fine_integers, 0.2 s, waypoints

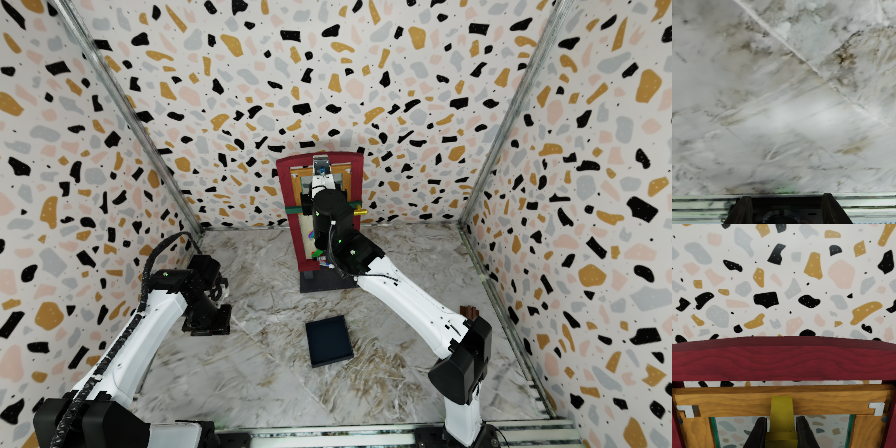R 475 4 476, 99 8 8, 8 -100 0, 17. L 238 293 164, 0 0 -100, -1 -100 0, 40. Camera -43 -27 865, 68 0 -73, -2 -100 -2
47469,405,47624,-20828,-867,-22659,1717,23753,29328,16359,-31406,194,28,3980

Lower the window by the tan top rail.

47652,822,45503,-21155,-1147,-22567,324,23755,29329,16367,-31406,193,25,4048
